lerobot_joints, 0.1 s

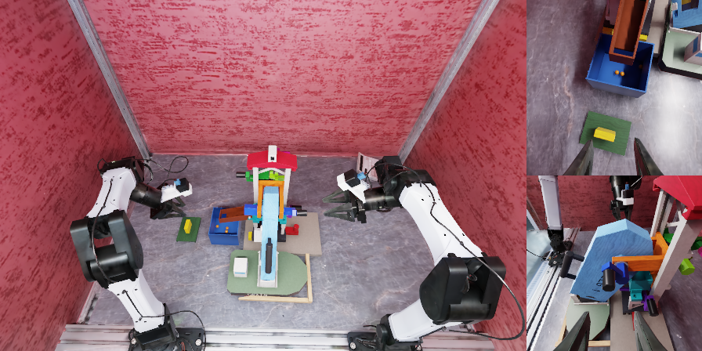R joints 2 90 82 -72 -70 -78, 289 -137 286, 2 93 -35, 100 -4 -3, 40. L joints 17 106 90 -78 38 96, 346 307 166, 13 -60 -79, -97 -23 1, 38. Camera -122 37 898, 65 1 -76, 2 -100 1
{"right_j1.pos": 1.8, "right_j2.pos": 90.0, "right_j3.pos": 82.0, "right_j4.pos": -72.3, "right_j5.pos": -69.5, "right_j6.pos": -78.0, "right_grip.pos": 41, "left_j1.pos": 17.4, "left_j2.pos": 106.2, "left_j3.pos": 89.8, "left_j4.pos": -77.9, "left_j5.pos": 37.8, "left_j6.pos": 95.6, "left_grip.pos": 40}

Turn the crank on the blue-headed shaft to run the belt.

{"done": true}
